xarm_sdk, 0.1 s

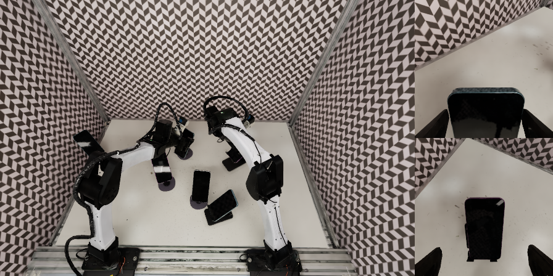R 436 -198 203, 35 -56 -75, -86 -52 -1, 97. L 508 56 130, 66 -51 -55, -61 -80 0, 79. Camera -96 -47 869, 63 0 -78, 1 -100 1
right.set_servo_cartesian([436.0, -197.9, 203.1, -179.3, -41.6, -59.3])
right.set_gripper_position(842)
left.set_servo_cartesian([508.3, 56.4, 129.9, -179.8, -56.5, -37.5])
left.set_gripper_position(681)

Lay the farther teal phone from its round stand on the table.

right.set_servo_cartesian([435.9, -198.0, 203.2, -179.2, -41.6, -59.4])
right.set_gripper_position(845)
left.set_servo_cartesian([508.8, 56.0, 133.0, -179.7, -56.8, -37.6])
left.set_gripper_position(519)
